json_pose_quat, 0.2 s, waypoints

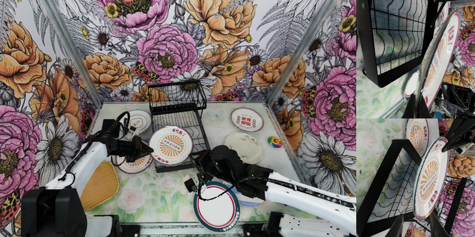R 231 -8 196, 57 61 -55, 36 41 84, 35. L 281 171 172, 21 -80 -56, 17 -53 83, 5. Camera -65 57 794, 65 -1 -76, -1 -100 0
{"right": {"position": [0.231, -0.008, 0.196], "rotation": [0.179, 0.315, 0.821, 0.440], "gripper": 0.035}, "left": {"position": [0.281, 0.171, 0.172], "rotation": [0.467, 0.874, 0.124, 0.053], "gripper": 0.005}}

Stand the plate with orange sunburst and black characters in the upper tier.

{"right": {"position": [0.249, 0.007, 0.186], "rotation": [0.183, 0.304, 0.816, 0.456], "gripper": 0.034}, "left": {"position": [0.281, 0.171, 0.173], "gripper": 0.000}}
